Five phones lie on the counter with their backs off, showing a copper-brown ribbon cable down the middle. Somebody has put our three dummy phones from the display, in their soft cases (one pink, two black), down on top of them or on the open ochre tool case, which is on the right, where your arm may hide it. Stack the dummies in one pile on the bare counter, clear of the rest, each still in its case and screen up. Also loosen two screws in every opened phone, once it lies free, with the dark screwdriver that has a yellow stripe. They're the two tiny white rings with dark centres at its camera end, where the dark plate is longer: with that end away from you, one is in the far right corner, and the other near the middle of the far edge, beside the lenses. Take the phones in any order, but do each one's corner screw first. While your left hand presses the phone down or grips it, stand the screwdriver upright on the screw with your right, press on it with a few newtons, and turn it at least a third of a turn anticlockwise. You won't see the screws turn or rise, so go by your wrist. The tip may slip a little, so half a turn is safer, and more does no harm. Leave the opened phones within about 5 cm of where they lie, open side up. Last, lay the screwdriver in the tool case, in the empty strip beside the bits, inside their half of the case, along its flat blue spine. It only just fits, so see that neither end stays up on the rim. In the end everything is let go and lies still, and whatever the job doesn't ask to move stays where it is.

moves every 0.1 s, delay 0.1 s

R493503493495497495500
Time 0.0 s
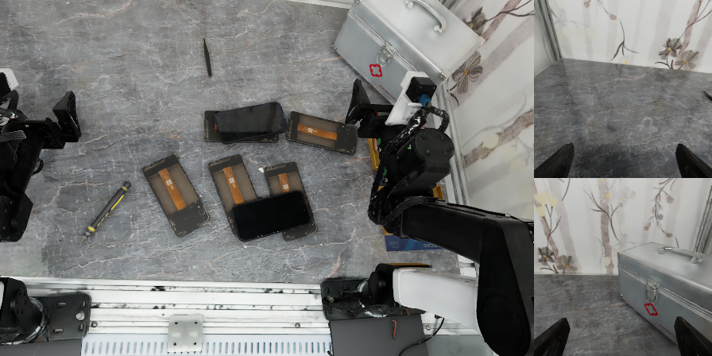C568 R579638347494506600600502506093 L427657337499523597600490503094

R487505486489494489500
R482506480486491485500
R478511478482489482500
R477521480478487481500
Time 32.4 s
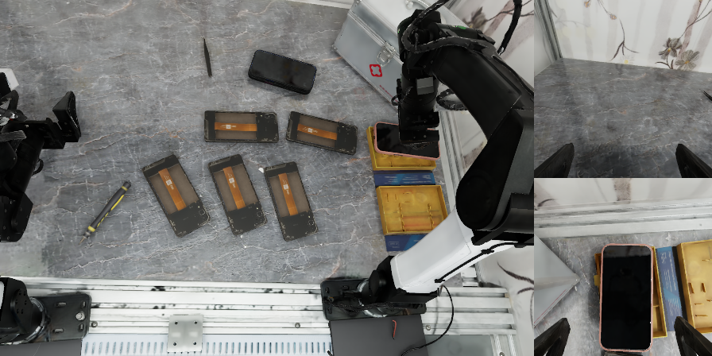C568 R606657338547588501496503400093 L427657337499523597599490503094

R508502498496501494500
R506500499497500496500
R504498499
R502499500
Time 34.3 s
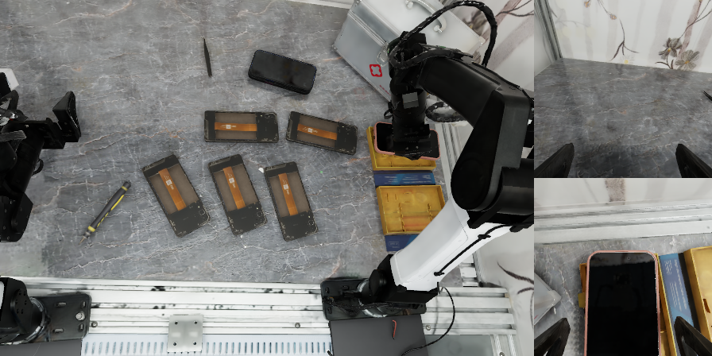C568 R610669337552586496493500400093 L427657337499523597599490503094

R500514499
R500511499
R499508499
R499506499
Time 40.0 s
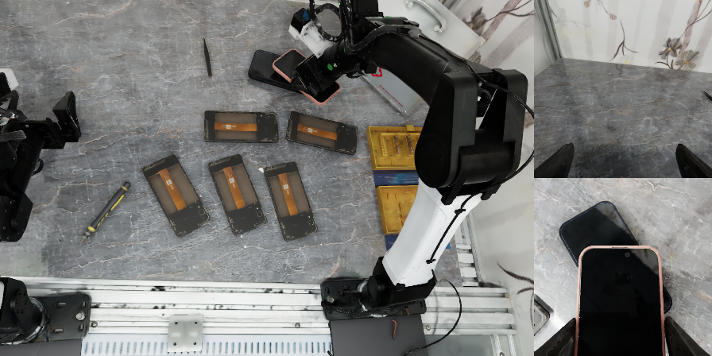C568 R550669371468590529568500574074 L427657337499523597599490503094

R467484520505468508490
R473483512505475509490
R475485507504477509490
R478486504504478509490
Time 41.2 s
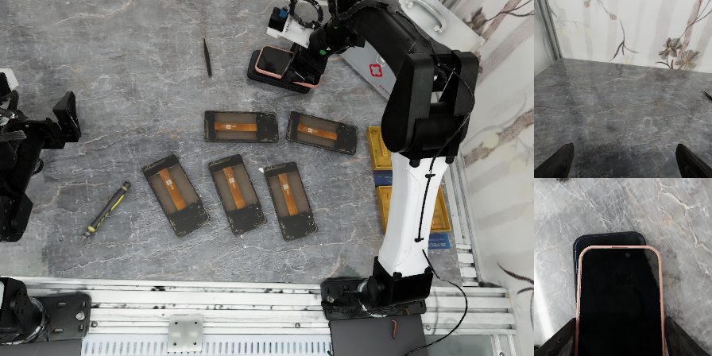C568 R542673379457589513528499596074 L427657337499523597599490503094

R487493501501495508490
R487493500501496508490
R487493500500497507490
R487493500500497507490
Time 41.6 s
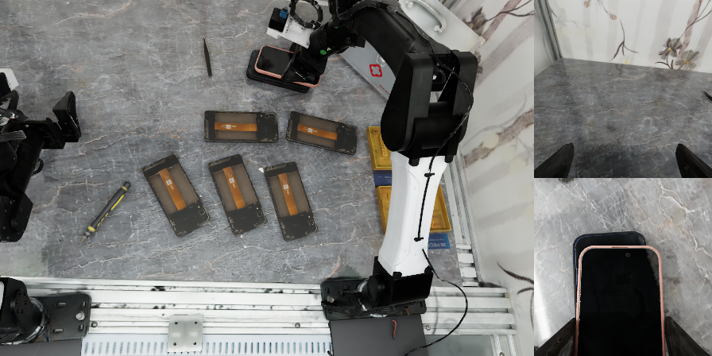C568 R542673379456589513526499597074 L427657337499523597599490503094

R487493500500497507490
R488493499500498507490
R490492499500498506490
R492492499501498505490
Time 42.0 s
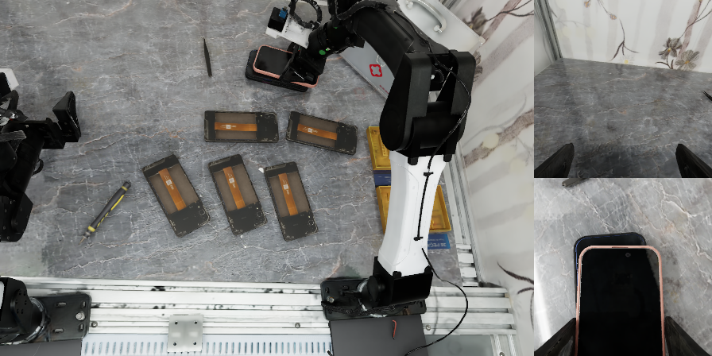C568 R541674379453588512525500597074 L427657337499523597599490503094

R494492501501499503490
R496492502502499502490
R497493503
R499493503
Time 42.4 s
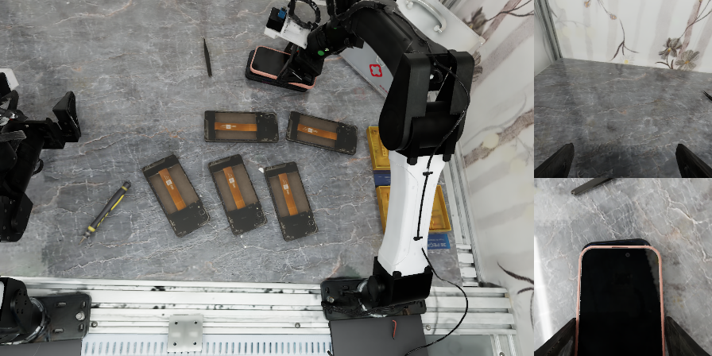C568 R539673378451586510524502597074 L427657337499523597599490503094

R500494504
R500495503
R500495503
R501496502
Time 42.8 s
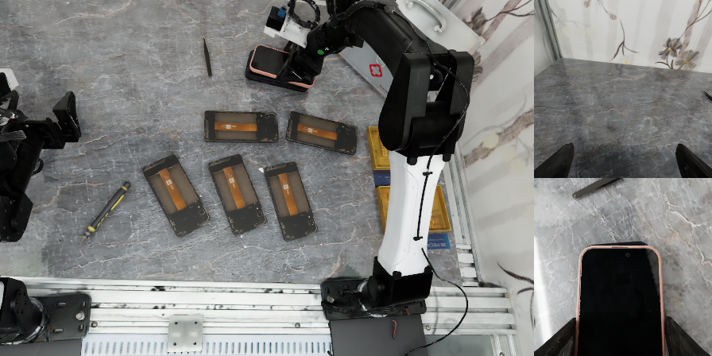C568 R539673379450586511524502597074 L427657337499523597599490503094

R501496502
R501496502
R501496502
R501496502
R501496502
R500496502
R500496501
R501497501
R501497501
R501497501
R501497500
R501497500
R501497500
R500498500
R501498500
hold
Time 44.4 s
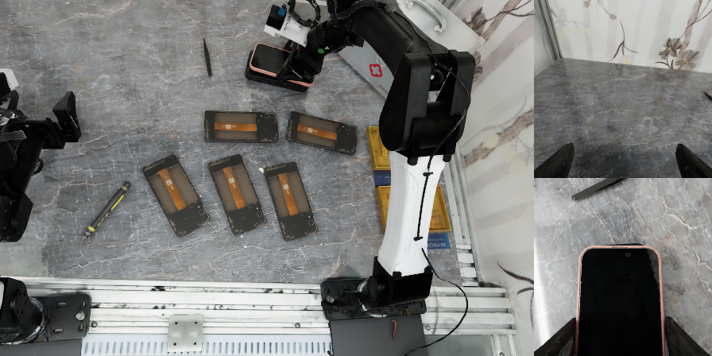C568 R539672379450586511524501597074 L427657337499523597599490503094

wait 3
R497504502
R494507503
R495509504
R495512503
R496513502499500500521
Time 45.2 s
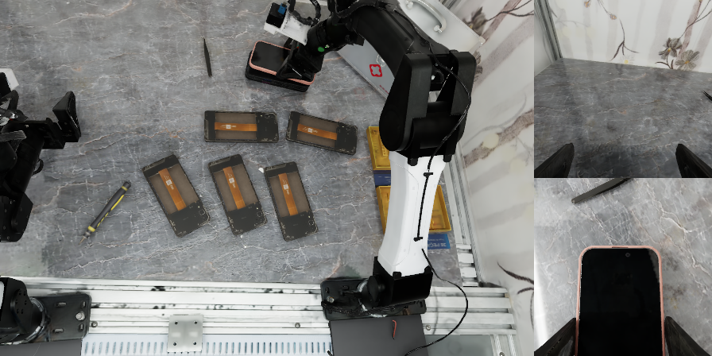C568 R538671380450586513523499597074 L427657337499523597599490503094

R496514501498501500521
R496514500498501500518
R497515497497501499500
R497516495496500499500
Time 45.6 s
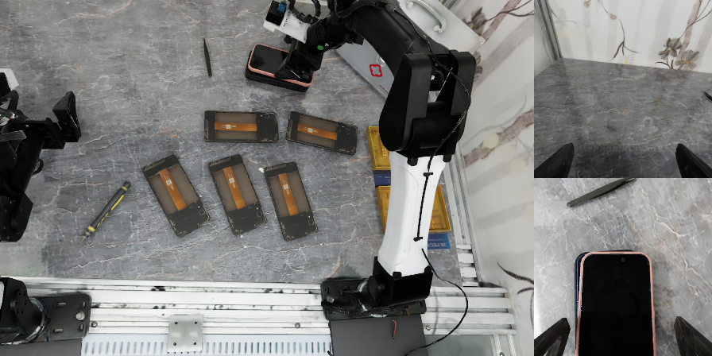C568 R538671381449585515523497597093 L427657337499523597599490503094

R497516494495500499500
R499501493493502499500 L504500491495502502460
R500486493491504500500 L508499482489503504460
R501475494491505500500 L510499475486504505468
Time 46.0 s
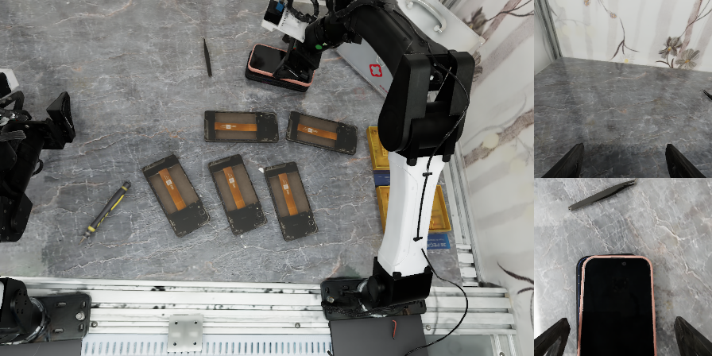C568 R537669381449585515524497597093 L427656336500524597600491503065

R501471491488508501500 L513507467482506507488
R502473484484511502500 L515524461475506508494
R501476480482513502500 L515531458473507509500
R499478472480514502460 L515530456472507509500
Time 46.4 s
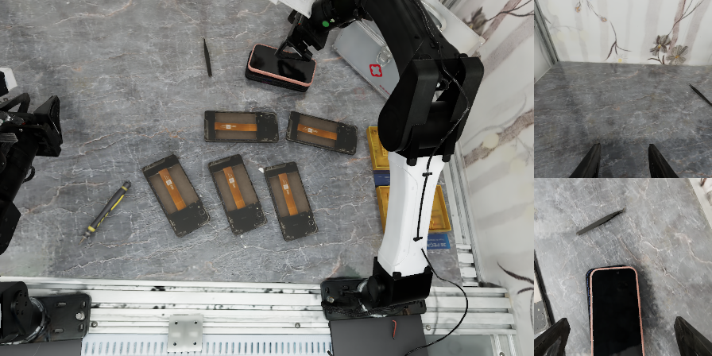C568 R536655382448584516531501595093 L432649328504530595600497497043

R497478466479515502460 L512528456472507509500
R495477465480514502468 L511523461474506509500
R492472461481514502488 L512518458474508509500
R491471458481514501494 L513517454472509510500
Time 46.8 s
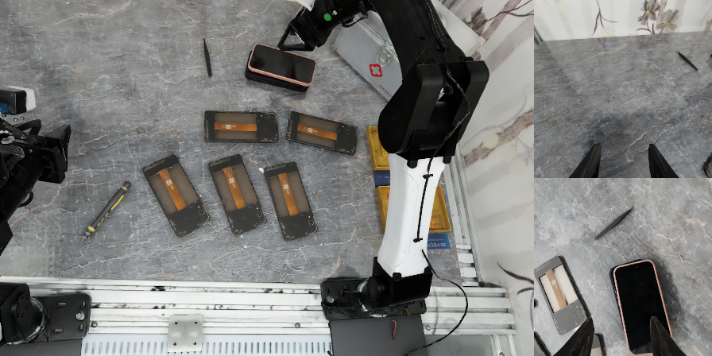C568 R535649375449586509544517588046 L437652317509548587599502489043

R493479464483512501500 L508515460476507508500
R493488459482512501500 L507514460477507508500
R493496456481513500500 L507515458477507508500
R493499456482513500500 L508511459479507507500
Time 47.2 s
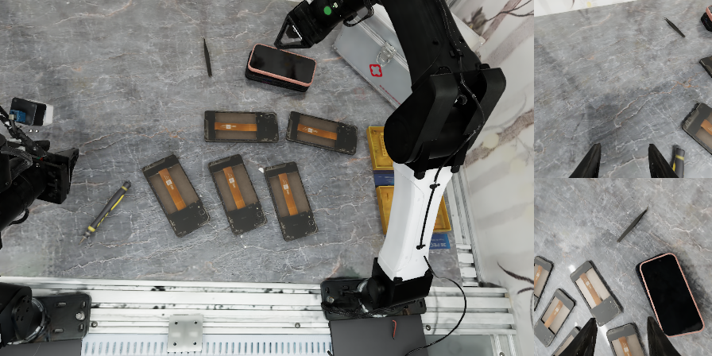C568 R532640365449586504553528580043 L442654308512565575598505479043

R490493457484514500500 L509507458480508507500
R489491458485515500500 L507508457480508507500
R490491462486514500500 L506508459480507507500
R490492462486515500500 L505511459480507506500
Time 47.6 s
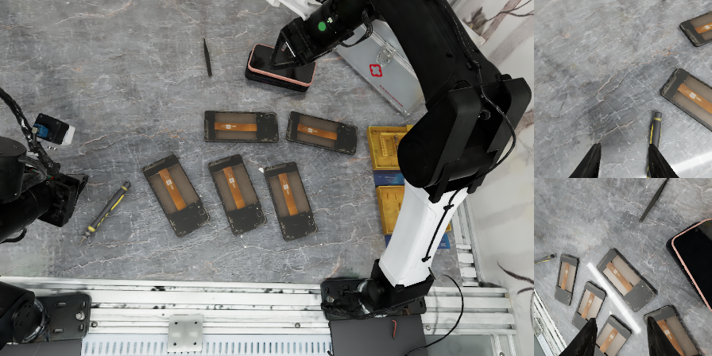C568 R529637351450586497563539567043 L447654297517577562594507467043

R490494461485515500500 L505515458480507506500
R491495462486515500500 L504516460481506506500
R490494462486515500500 L502525468481506505500
R490494463486515499500 L498530477483505505500
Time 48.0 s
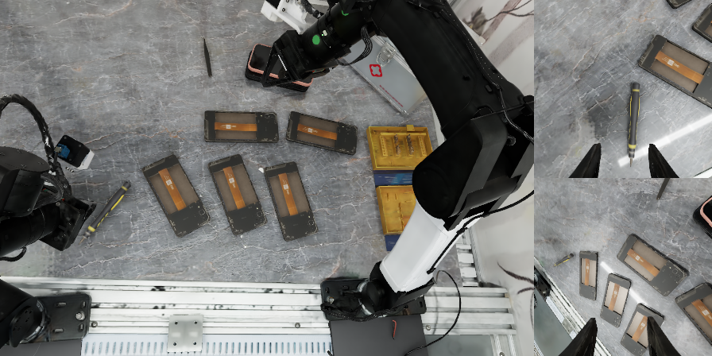C568 R526634338449586493571546553043 L451657287519585548589505456043

R491495465486514499500 L497534482484505504500
R494499476489510499500 L498529484487505503500
R496501480489509499500 L499517488492504501500
R497503482490508498500 L501507493496502500500
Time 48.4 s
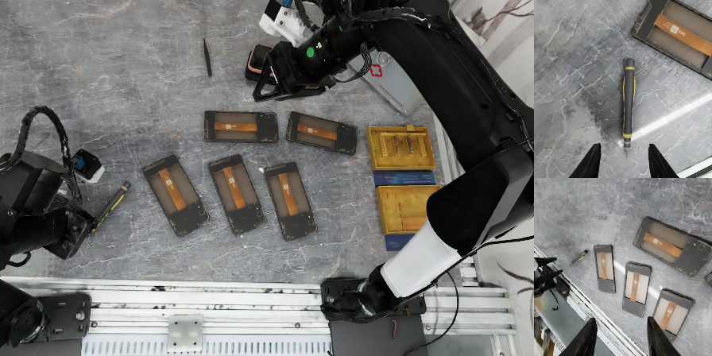C568 R523630328449585490577551540043 L451665284517592536588503452043

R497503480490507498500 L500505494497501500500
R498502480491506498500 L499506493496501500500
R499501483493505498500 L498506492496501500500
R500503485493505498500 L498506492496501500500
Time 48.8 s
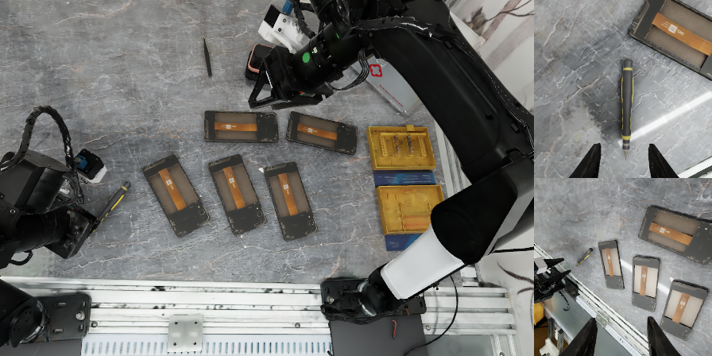C568 R521629324448585489579552531043 L451666284518592535587502451043

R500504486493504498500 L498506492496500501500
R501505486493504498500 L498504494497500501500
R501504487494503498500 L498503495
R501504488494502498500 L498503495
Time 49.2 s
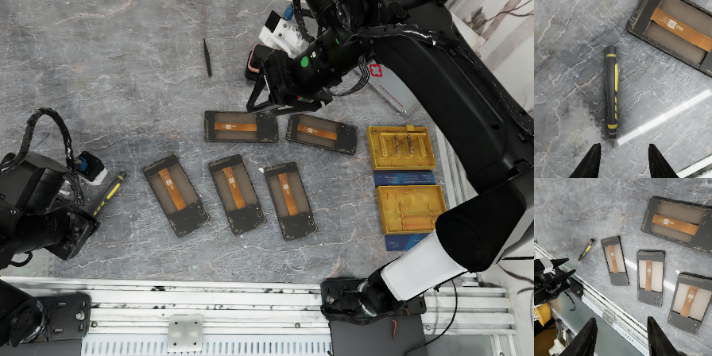C568 R521628321448585488581553526043 L451667283518592534587501451043

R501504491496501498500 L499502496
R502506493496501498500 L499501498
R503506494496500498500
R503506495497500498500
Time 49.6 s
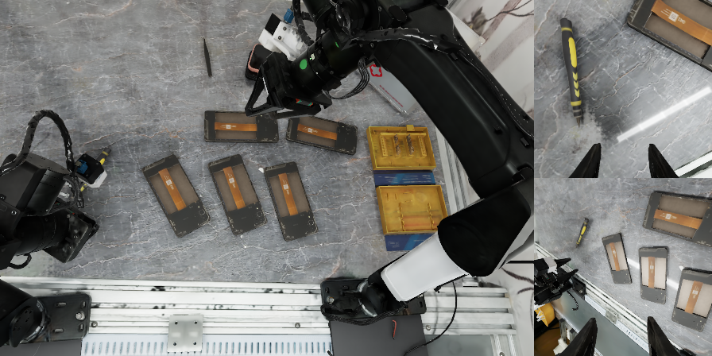C568 R520628319448585487581553523043 L451667282517593532587501451043

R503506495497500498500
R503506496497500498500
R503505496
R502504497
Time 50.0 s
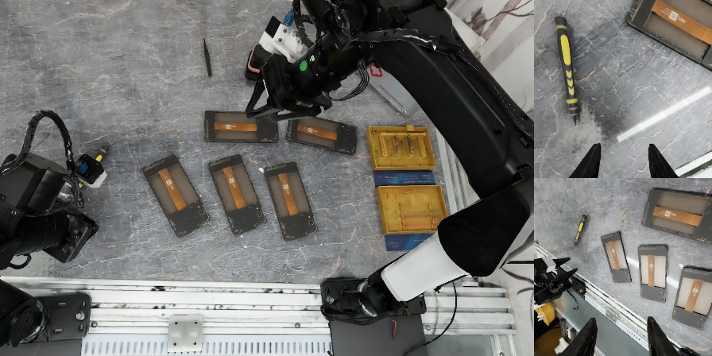C568 R521629319449585486582553522043 L451667282517593532587501451043

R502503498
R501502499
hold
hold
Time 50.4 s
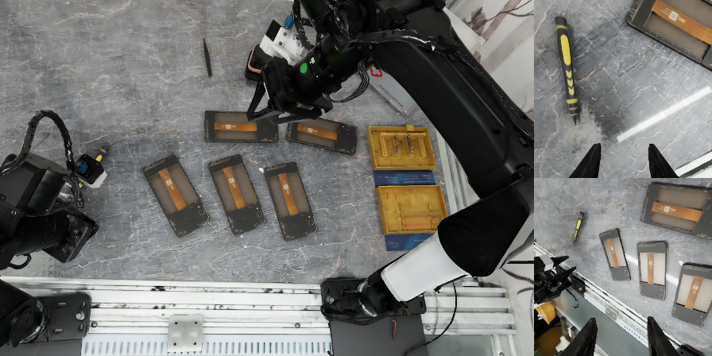C568 R521629318450585485582553522043 L451667282517593532587501451043

hold
L493499513500498500500
L485498526500497500500
L484496532501497500500
L487496539504499499500
L490497544507501498500
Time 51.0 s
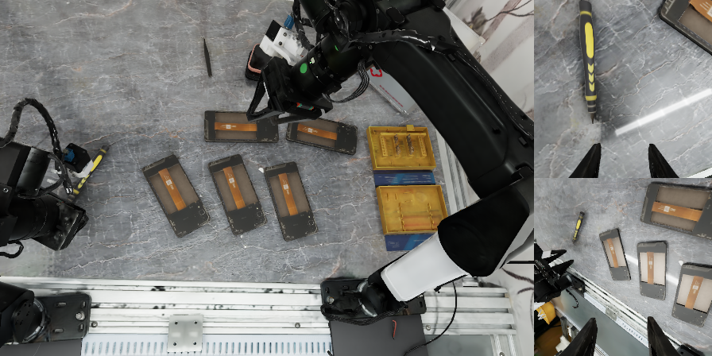C568 R521629318450585485582553522043 L445670286513595527591500458043

L489498546508500498500
L492496539508501498500
L498500530508502498500
L501504523508502499500
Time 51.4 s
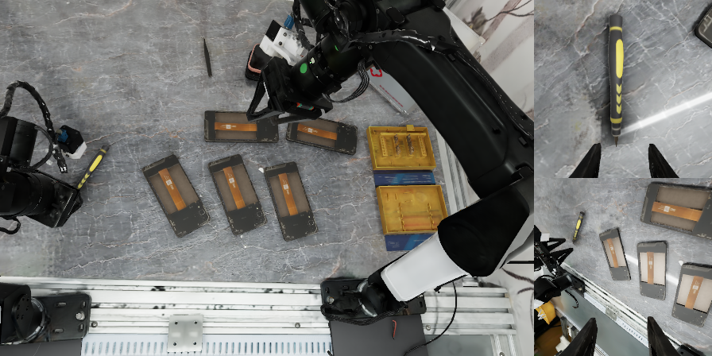C568 R521629318450585485582553522043 L440672294513595528592499460043

L502509517506501499500
L501512512505500499500
L500511509504500499500
L500507509504499499500
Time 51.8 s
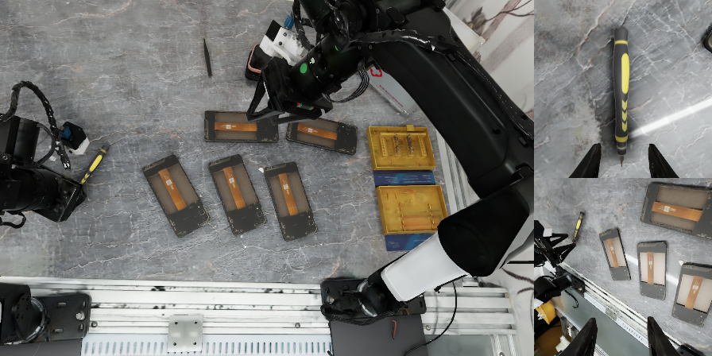C568 R521629318450585485582553522043 L440676297513594531592500460043

L500506509503499499500
L500507507503500499500
L500508506
L500509505
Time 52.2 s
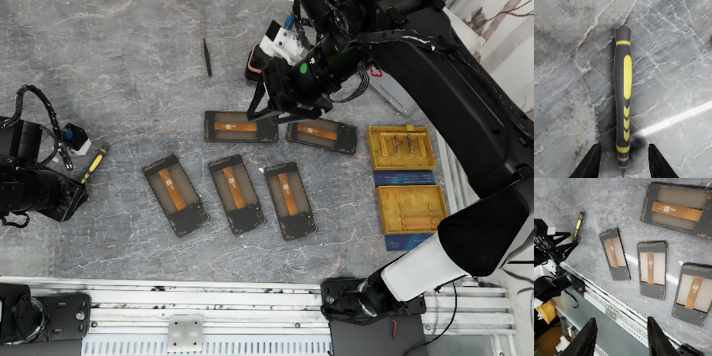C568 R521629318450585485582553522043 L440678298514594532592500460043

L501505506
L501503506
L500500505
L500500504
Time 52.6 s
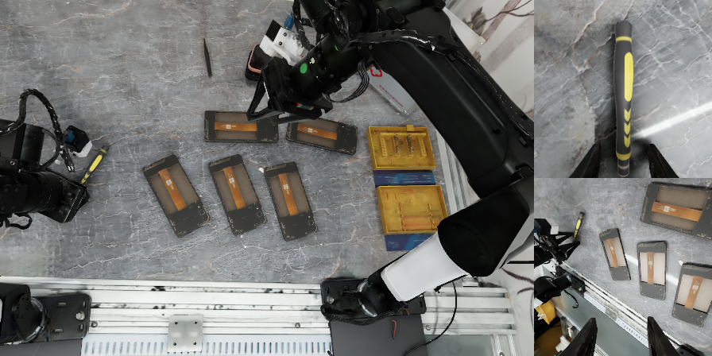C568 R521629318450585485582553522043 L440680298514594532592500460043

L500501503
L500501503
L500500503
hold
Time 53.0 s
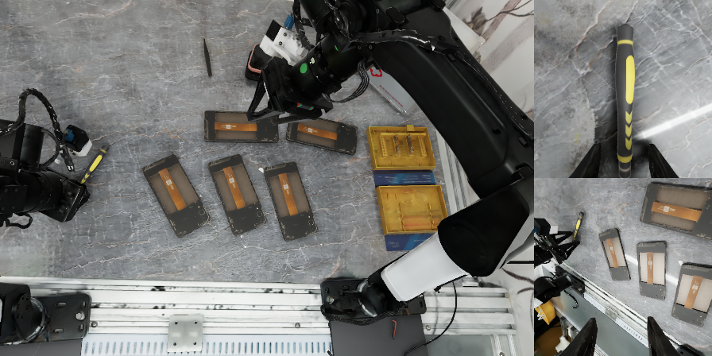C568 R521629318450585485582552522043 L440680299514593533592500460043

hold
hold
hold
hold
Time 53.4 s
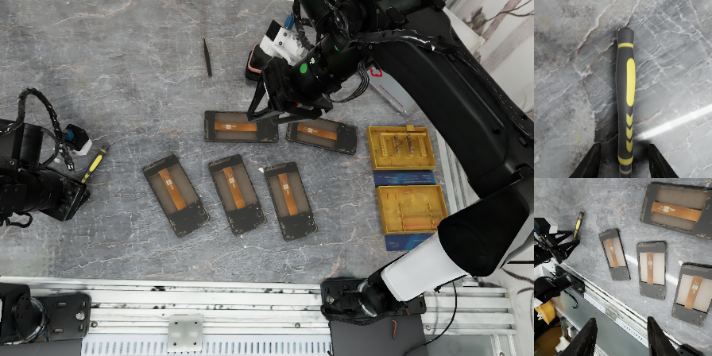C568 R521629318450585485582552522043 L440680299514593534592500460043

L500500500500500501460
L500500500500500501460
L500500500500500500480
L500500500500499501489
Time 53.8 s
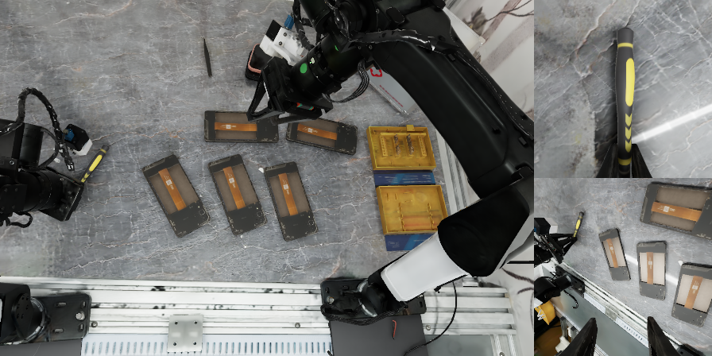C568 R521629318450585485582552522043 L440680299514593534592500460012

L500500500500500501489
L500500500500499501489
L499484500501502499490
L500468499501504497490
L506454500504510491490
L513445503506515486490
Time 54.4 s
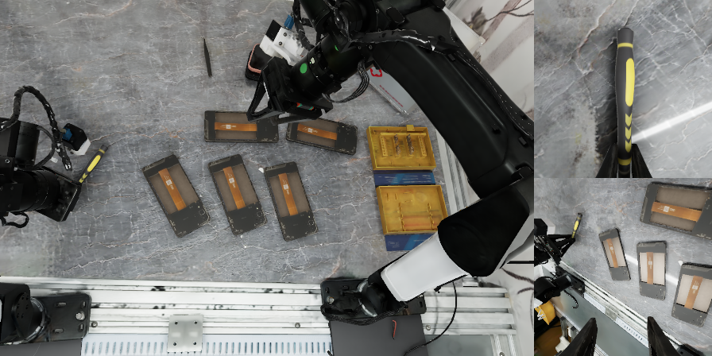C568 R521629318450585485582552522043 L440676299516593534591500459012

L527453501507520484490
L540462499506523482490
L549472500507523481490
L553476503509523481490
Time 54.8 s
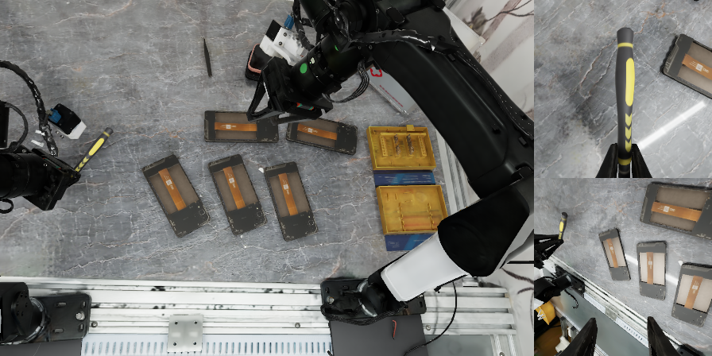C568 R521629318450585485582552522043 L445664301532587537584492446012

L541480506509517485490
L541483511511515484490
L544485513512515483490
L538488510511513485490
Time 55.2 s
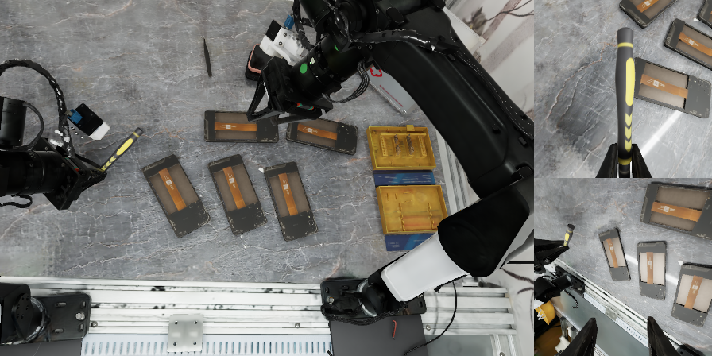C568 R521629318450585485582552522043 L457661303549579535572486432012

L541489510511513484490
L544486512513514482490
L538487511512512484490
L541485511513512483490
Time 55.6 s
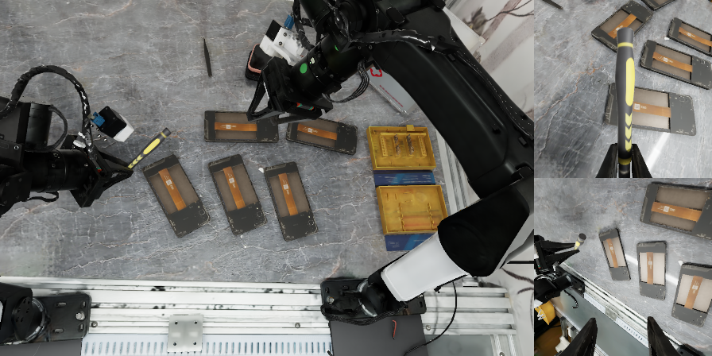C568 R521629318450585485582552522043 L468662305562570534560484422012

L544482513516513481490
L538483511513511484490
L541482512515512482490
L544478514518512480490
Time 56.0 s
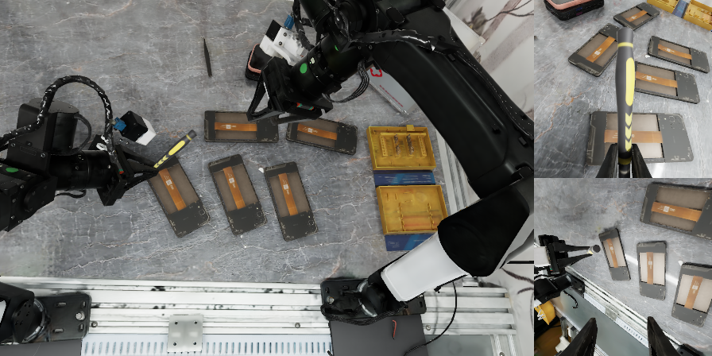C568 R521629318450585485582552522043 L478662307573560532550484415012

L538480511515511483490
L537478510516510483490
L536473512518509482490
L537477510517510483490
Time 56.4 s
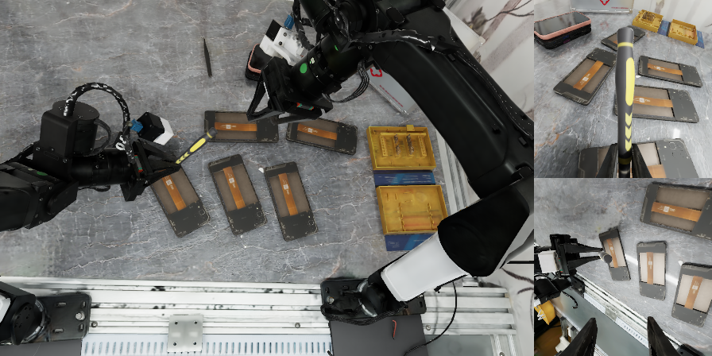C568 R521629318450585485582552522043 L489662310582548531541488410012

L527479506513508486490
L523476506513507487490
L521475506513506487490
L521479504512506488490
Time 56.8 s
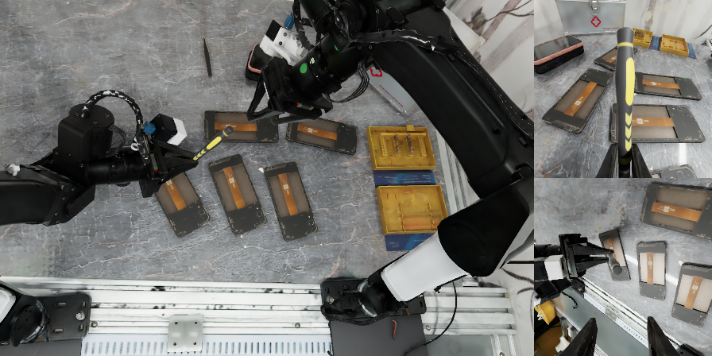C568 R521629318450585485582552522043 L496662312588537530535492407012

L519480504511506489490
L517479504510505490490
L516479504510505491490
L516479504510505491490
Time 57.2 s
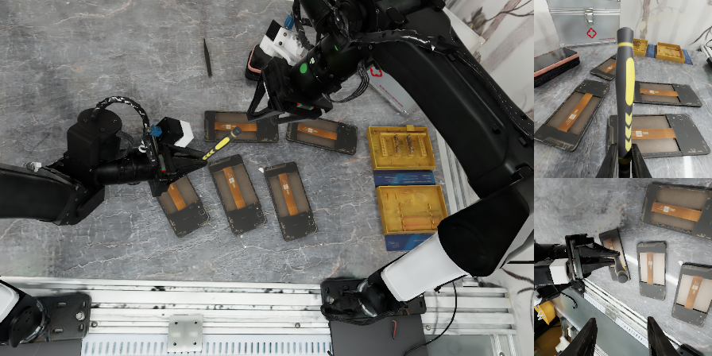C568 R521629318450585485582552522043 L500662312590531529532494406012

L516479505510505491490
L514479506509504492490
L511479505508504493490
L509480504507503494490
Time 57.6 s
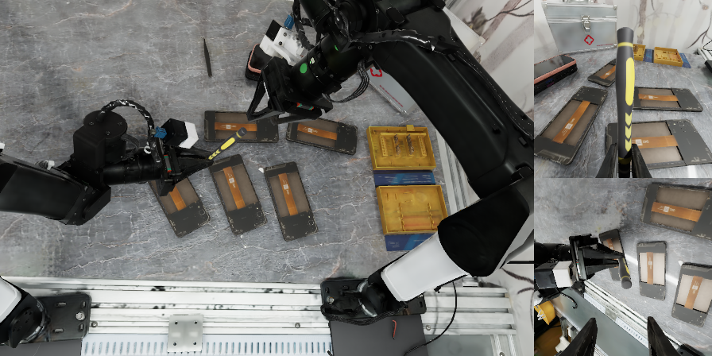C568 R521629318450585485582552522043 L502661313592527528530497405012

L507482503506503494490
L507484502506503495490
L507485502506503495490
L506487502505503496490
